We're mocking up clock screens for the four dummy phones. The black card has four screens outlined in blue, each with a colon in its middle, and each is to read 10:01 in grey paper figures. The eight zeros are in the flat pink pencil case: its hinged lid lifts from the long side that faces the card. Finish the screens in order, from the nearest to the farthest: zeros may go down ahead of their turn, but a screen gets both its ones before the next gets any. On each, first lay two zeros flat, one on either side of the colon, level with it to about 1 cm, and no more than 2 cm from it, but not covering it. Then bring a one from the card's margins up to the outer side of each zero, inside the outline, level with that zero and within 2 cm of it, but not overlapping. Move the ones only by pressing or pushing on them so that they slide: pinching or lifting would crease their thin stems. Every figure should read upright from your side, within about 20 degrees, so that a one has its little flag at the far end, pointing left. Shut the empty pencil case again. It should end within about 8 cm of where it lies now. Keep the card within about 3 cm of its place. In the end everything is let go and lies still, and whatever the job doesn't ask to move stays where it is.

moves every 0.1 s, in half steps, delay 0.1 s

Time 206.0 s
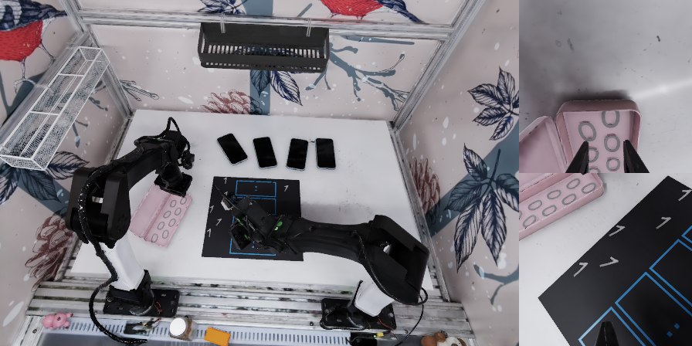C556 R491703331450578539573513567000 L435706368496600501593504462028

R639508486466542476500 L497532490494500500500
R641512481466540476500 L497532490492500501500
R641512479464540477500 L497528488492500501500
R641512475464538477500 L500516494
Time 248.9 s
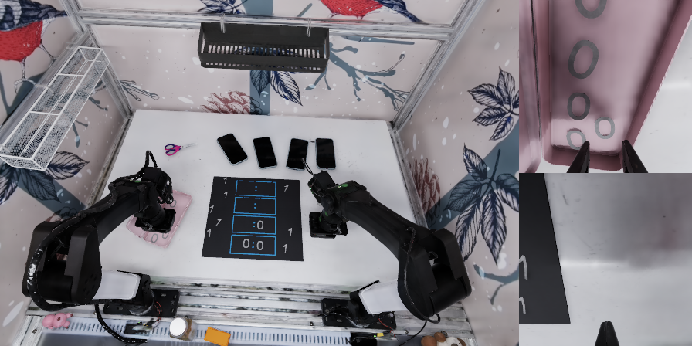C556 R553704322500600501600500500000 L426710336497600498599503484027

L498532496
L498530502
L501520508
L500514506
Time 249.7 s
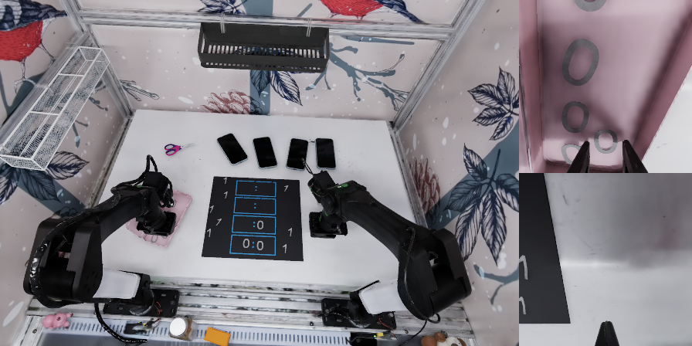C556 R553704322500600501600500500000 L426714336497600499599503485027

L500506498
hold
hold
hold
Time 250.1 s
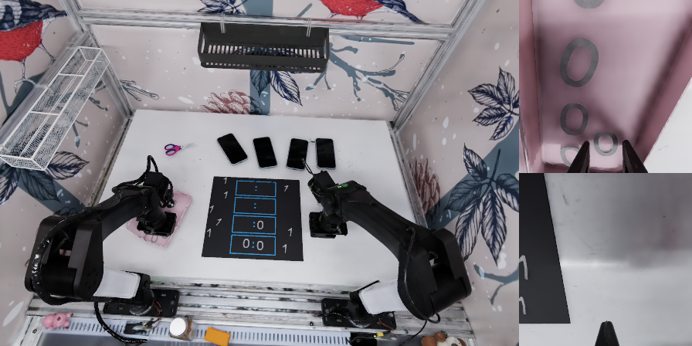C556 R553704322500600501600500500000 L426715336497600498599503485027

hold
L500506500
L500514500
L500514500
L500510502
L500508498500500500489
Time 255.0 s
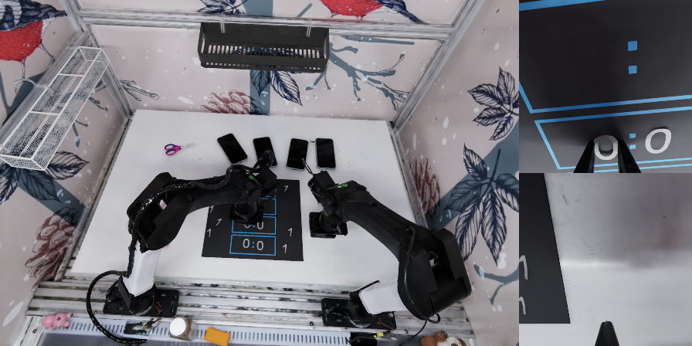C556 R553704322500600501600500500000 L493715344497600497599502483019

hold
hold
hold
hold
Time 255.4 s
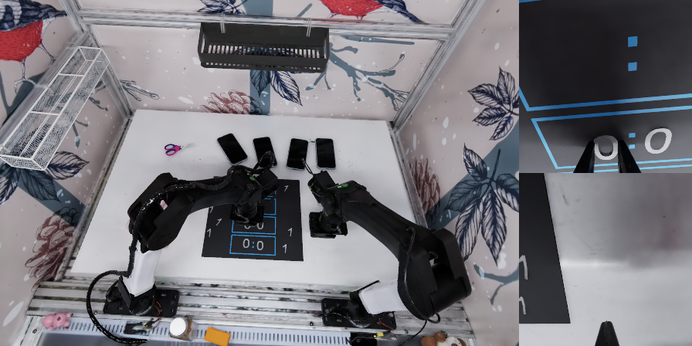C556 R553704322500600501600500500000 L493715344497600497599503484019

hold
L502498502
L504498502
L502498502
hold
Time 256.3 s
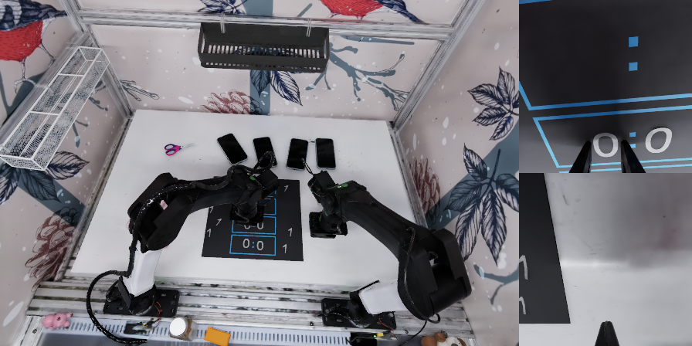C556 R553704322500600501600500500000 L493715344496600497599503484030

hold
hold
hold
hold
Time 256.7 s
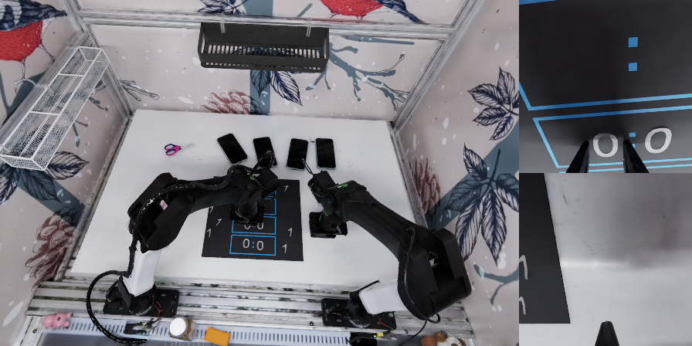C556 R553704322500600501600500500000 L493715344497600498599503484027

L500472500
L498444498
L463432509500504500514
L430424523502508498514
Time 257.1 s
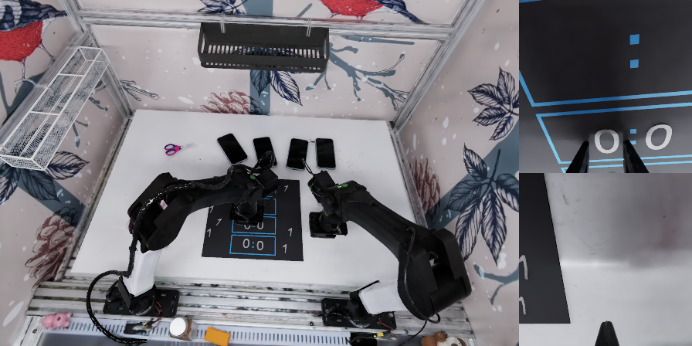C556 R553704322500600501600500500000 L492713344496600497599504483033

L392440532502510498507
L368466534500512500500
L364488530498518502500
L372496528498522502500
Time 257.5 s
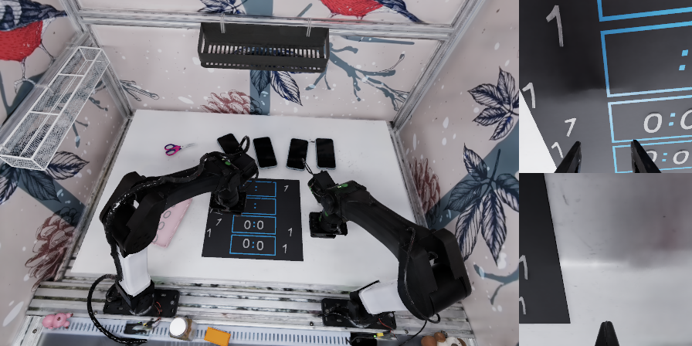C556 R553704322500600501600500500000 L473706350496600497599503483040

L378494533500524500500
L383490539504526498500
L381488541506526496500
L381490539506528496500
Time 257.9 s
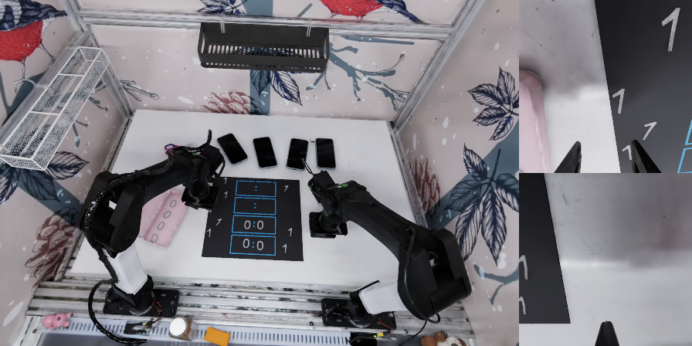C556 R553704322500600501600500500000 L452707356496600496597503478040

L385492539504528498500
L388496536504528498500
L418510528504526498500
L443524520504522498500
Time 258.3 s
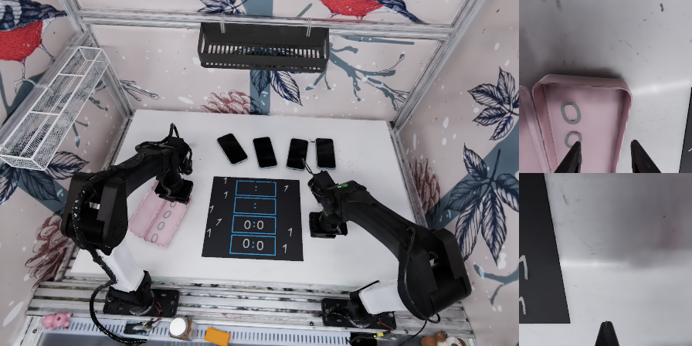C556 R553704322500600501600500500000 L433707361496600497596503472040

L477524510502518498500
L492518505500514500500
L498510504500508500500
L498506502
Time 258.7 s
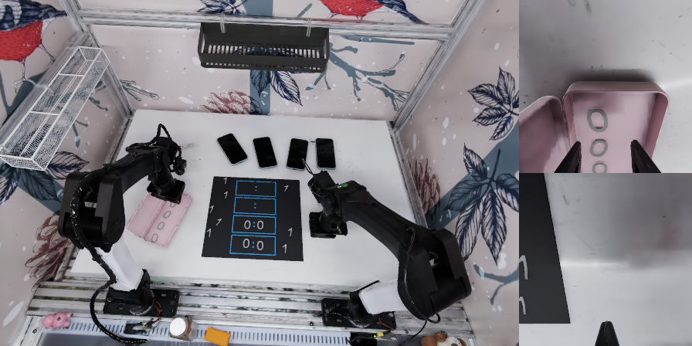C556 R553704322500600501600500500000 L430709363496600498594503466040

L498506502
L498506500
L498506500
L498504498
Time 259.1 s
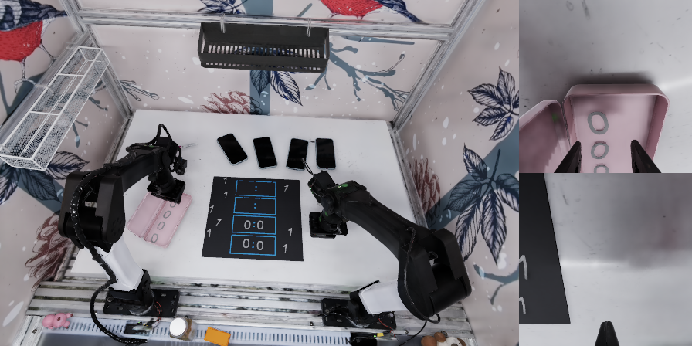C556 R553704322500600501600500500000 L430709363496600499593503465040

hold
hold
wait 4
L500512502
L500526504
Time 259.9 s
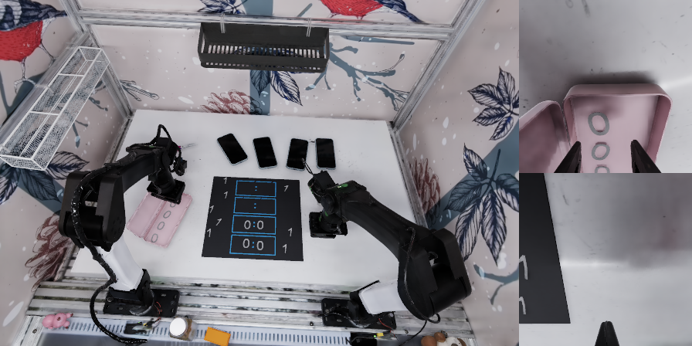C556 R553704322500600501600500500000 L430710363496600498593503465040

L500532504
L500530504
L500516506
L503506508
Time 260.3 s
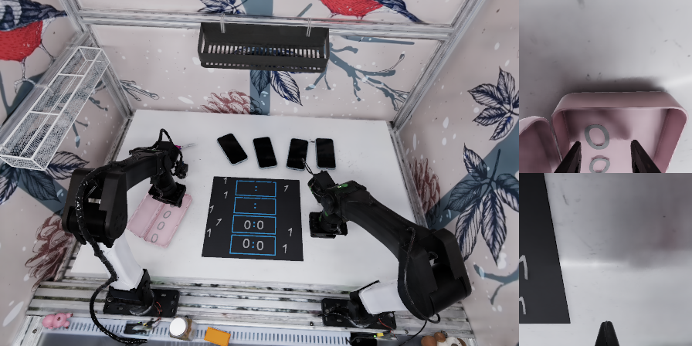C556 R553704322500600501600500500000 L429715362496600497593503464040

L500500506
L500500504
hold
L500508502
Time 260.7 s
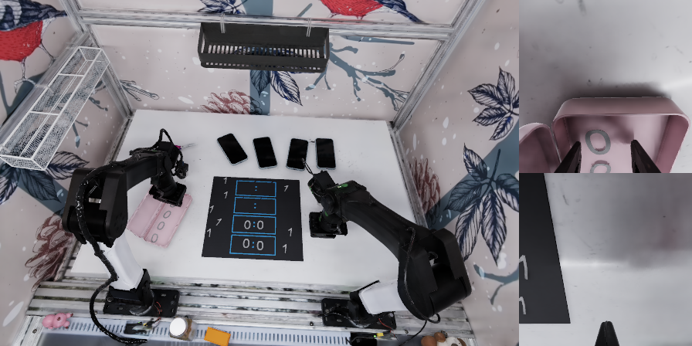C556 R553704322500600501600500500000 L430715363496600498593503465040

L500514502
L500516500
L500514500
L502510500500500500475
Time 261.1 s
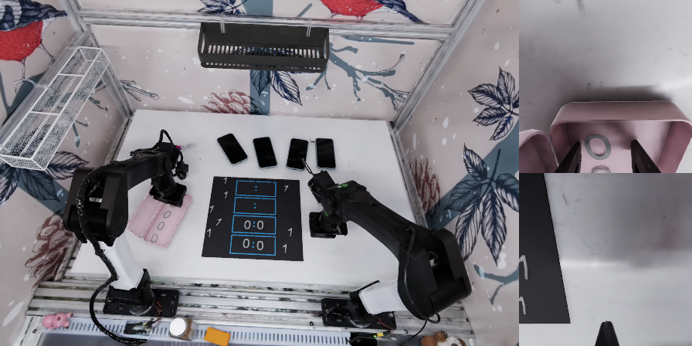C556 R553704322500600501600500500000 L430716363496600498593503465040

L500510498500500500475
L500510496498500500487
L500510496
L500510494
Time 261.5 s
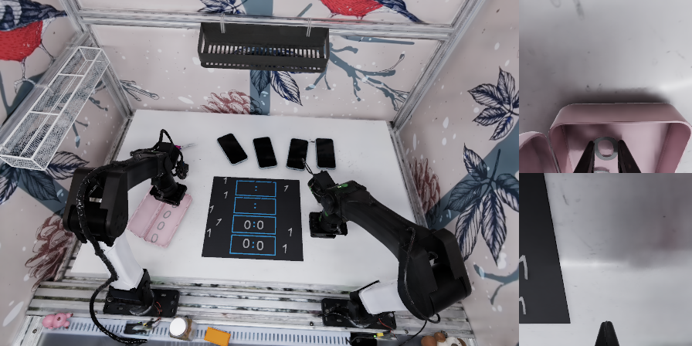C556 R553704322500600501600500500000 L430716363497600499593503465019

L500510494
L500510494498500500507
L500510494
L500510494
L500510494
L500510494
L500510494
L500510494
L500510494
L500492496
L498472500
L500446502
L500422504
L515404507
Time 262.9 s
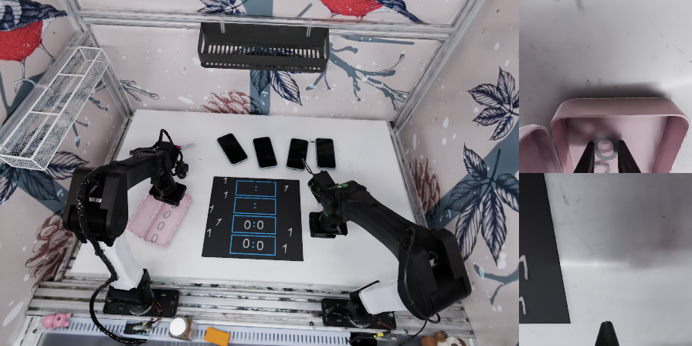C556 R553704322500600501600500500000 L430713363497600497594502465019

L530396502
L574422496502498500500
L616454489
L641482485500494500500
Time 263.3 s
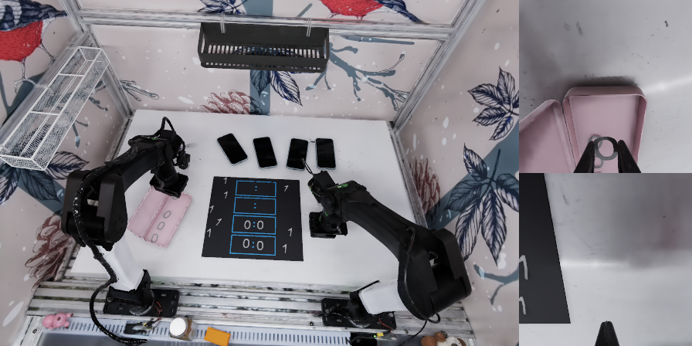C556 R553704322500600501600500500000 L438703365496600499593503462019

L645498487500488500500
L642504495500484500500
L640502499502482500500
L642500501502482498500
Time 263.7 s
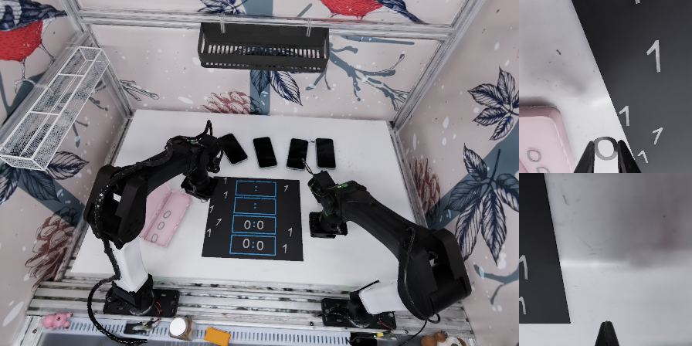C556 R553704322500600501600500500000 L463705362496600498592503461019

L644500499502482498500
L644500495500482498500
L644502493500484500500
L636504490500484500500
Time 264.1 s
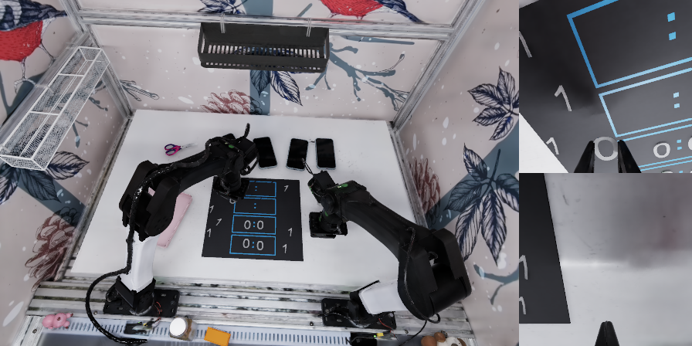C556 R553704322500600501600500500000 L487708363497600499593503464019

L627508486498484500500
L585520486498486502500
L547532488496488502500
L515530489496490502500
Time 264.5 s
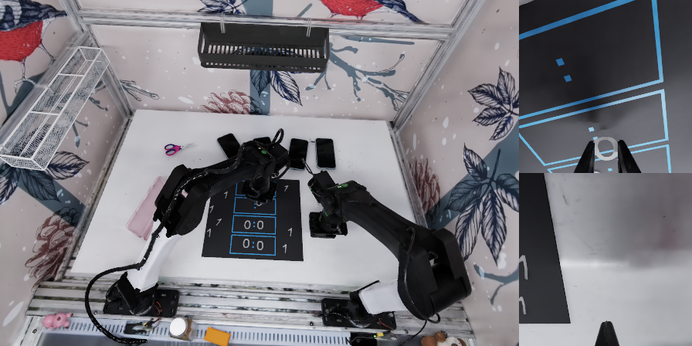C556 R553704322500600501600500500000 L504712361497600499594502466019

L506520498498492500500
L508508499500494498500
L506504498
L504502498
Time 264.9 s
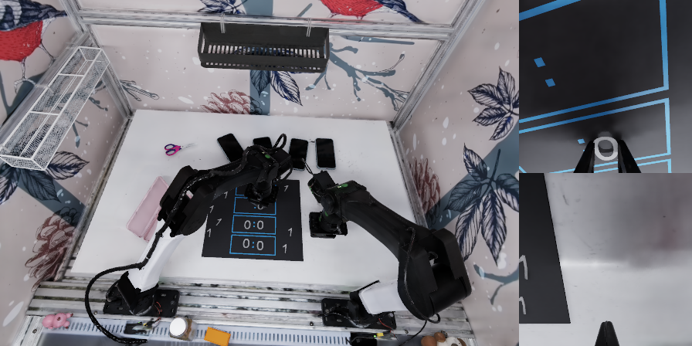C556 R553704322500600501600500500000 L504715362497600499595503468019

L504502496
L504500496
L504500496
L502500496
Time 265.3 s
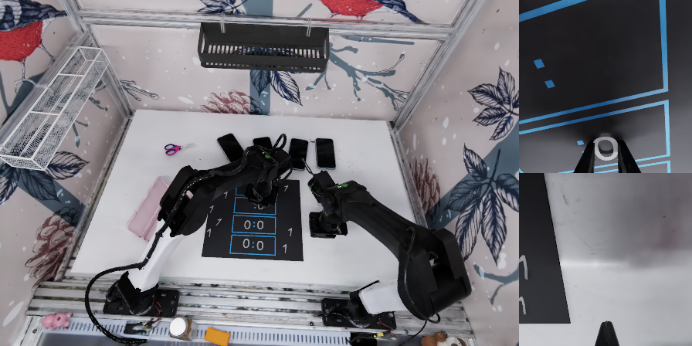C556 R553704322500600501600500500000 L504715362497600499595503469019

L502500496
hold
L502500498500500502514
L500500498500500502508
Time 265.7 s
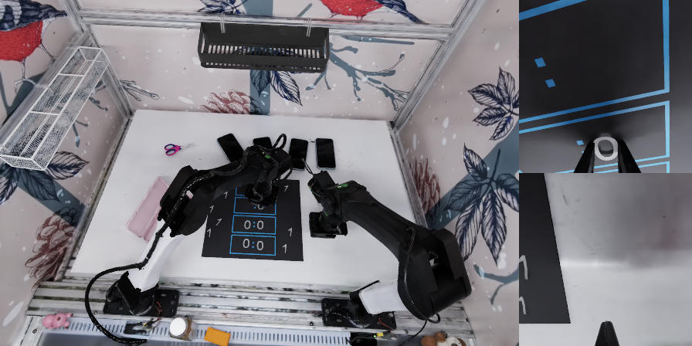C556 R553704322500600501600500500000 L504715361497600498595503470024

hold
L500496500
L502494500
L502494502
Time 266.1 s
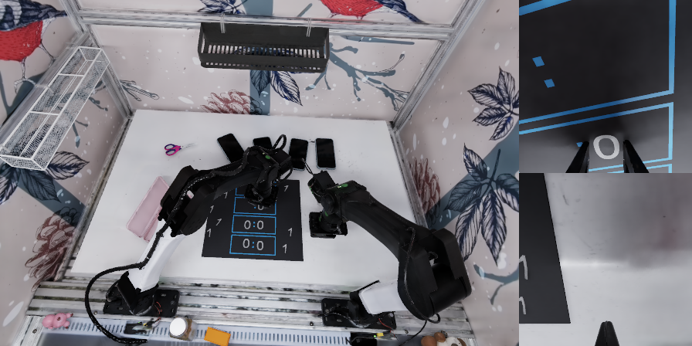C556 R553704322500600501600500500000 L504716361496600498595503470027

L502494502
L502466502
L500442500
L460434497502502498512
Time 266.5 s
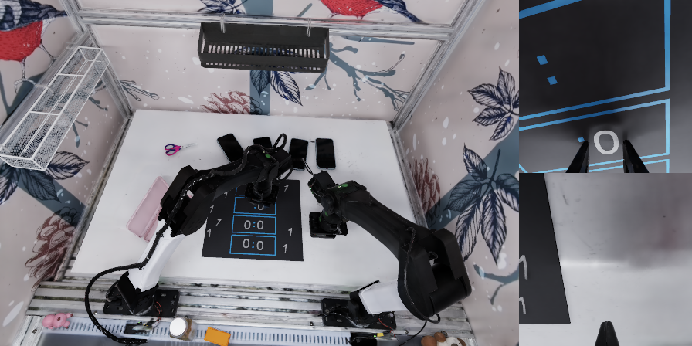C556 R553704322500600501600500500000 L505713362496600498595503470027

L419438490500502500512
L380452483500504500507
L369456496506504496500
L370470502507506491500
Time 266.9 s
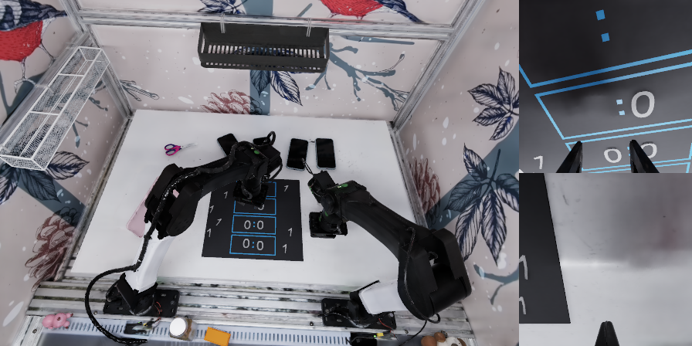C556 R553704322500600501600500500000 L488708357493600494596505472038

L378480503509510491500
L382486503509512491500
L382488503511514491500
L380488501511514491500
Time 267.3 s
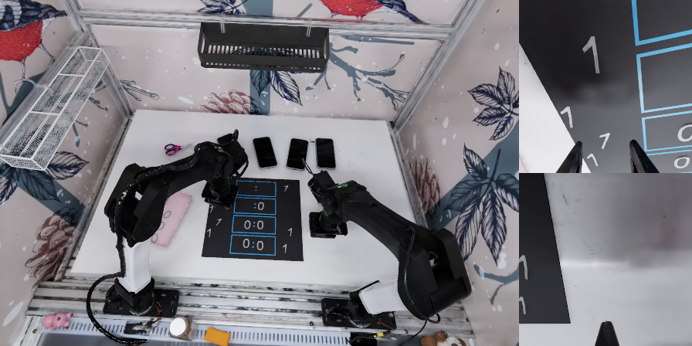C556 R553704322500600501600500500000 L466707355493600493596504472038

L380488501511514491500
L378488501512514493500
L378490499510516495500
L379494497510516495500
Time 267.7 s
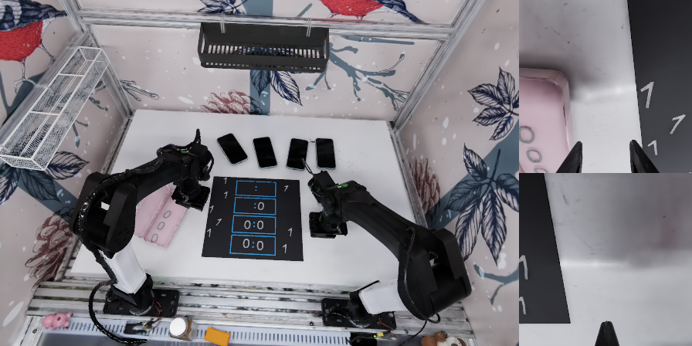C556 R553704322500600501600500500000 L444707354495600494596503472038

L381496495510518497500
L410512497510518497500
L438524499508518497500
L472520504508518499500
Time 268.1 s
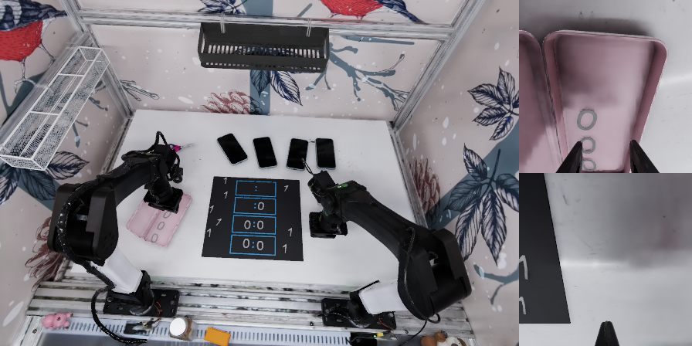C556 R553704322500600501600500500000 L427709352496600494596502471038

L490510507508514499500
L497502508508510499500
L496502504506506500500
L496502500506506500500
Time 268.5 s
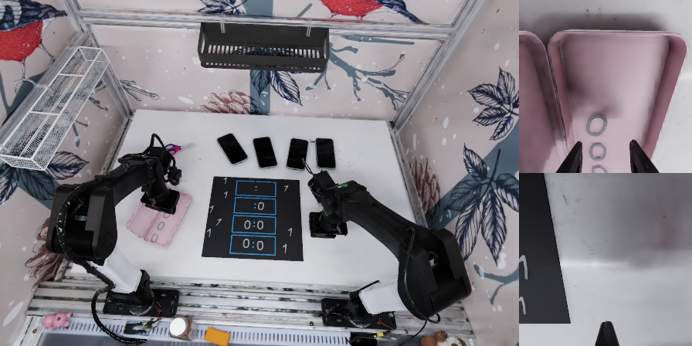C556 R553704322500600501600500500000 L427710353496600496594502467038

L496502500504504500500
L496500500
L496494504
L498494504
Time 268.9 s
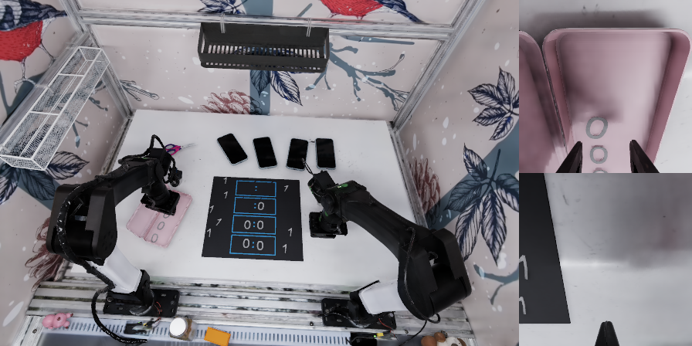C556 R553704322500600501600500500000 L427710353496600497594503465038

L498496502
L500498500
hold
hold
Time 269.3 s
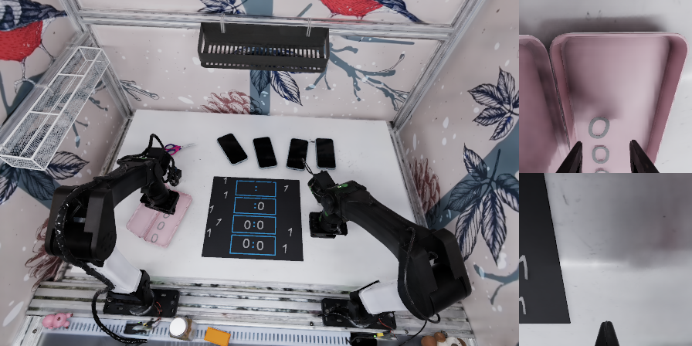C556 R553704322500600501600500500000 L426710353496600498594503465038

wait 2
L500512496
L500526494
L500530496
L500530502
L503520508
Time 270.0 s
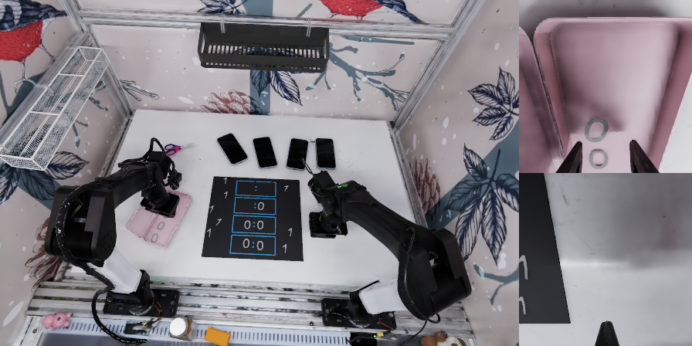C556 R553704322500600501600500500000 L426713352496600498594503465038

L502516506
L500514502
L500514498
L500514496
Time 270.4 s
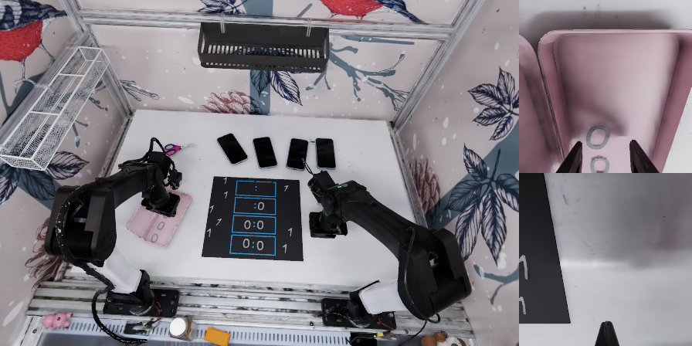C556 R553704322500600501600500500000 L426713353496600500594503465038

L500512496
L500506498
hold
hold
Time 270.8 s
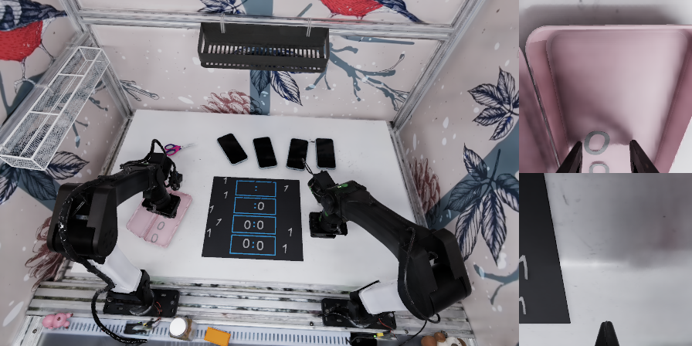C556 R553704322500600501600500500000 L426715352496600498594503465038

L502506500
L502512500
L502514500
L502512500
L502510500500502500477
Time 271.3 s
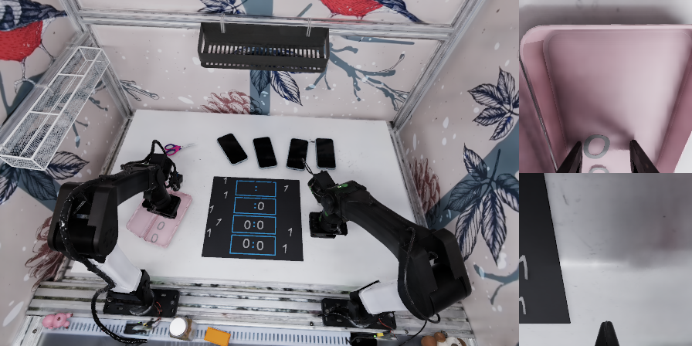C556 R553704322500600501600500500000 L426716352496600498594503465038

L502510498500502500477
L502510496498502500488
L500510494
L500510494
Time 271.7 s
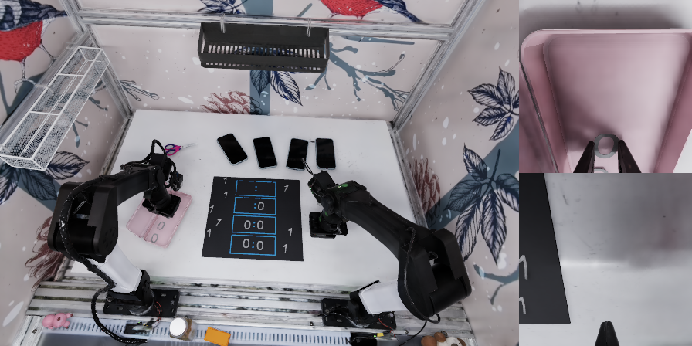C556 R553704322500600501600500500000 L427716353497600499594503465019

L500510494
L502510494
L502510494
L500510494
L500510494
L502510494
L500508494
L500510494
L502510494
L500490496
L500472500
L500446502
L500422506
L513408507504498500500
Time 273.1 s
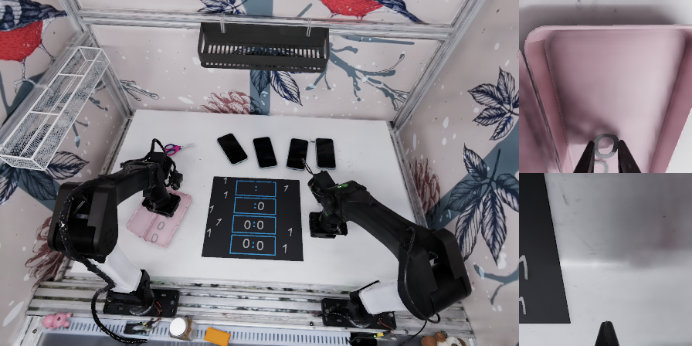C556 R553704322500600501600500500000 L427712353497600497594502465019

L524404502504496500500
L564434501500484500500
L602466500498474500500
L627492503498466500500
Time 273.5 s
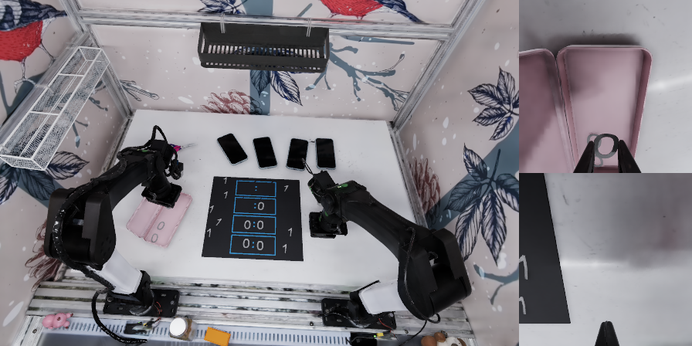C556 R553704322500600501600500500000 L435702355497600500594503467019

L631506506496458500500
L629508514498452500500
L630504520502448500500
L632504520502448500500
